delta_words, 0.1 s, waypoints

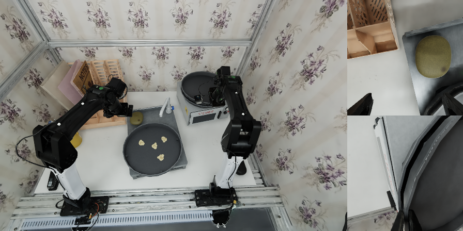R 223 636 600, -7 92 40, -12 -40 91, 5. L -259 660 525, -1 94 33, 100 0 0, 87. Camera 844, 2 78 62, 100 -2 0

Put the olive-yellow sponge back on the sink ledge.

R down 14 away 3 tipaway 0 close 5 L right 1 away 1 tipaway 0 open 1
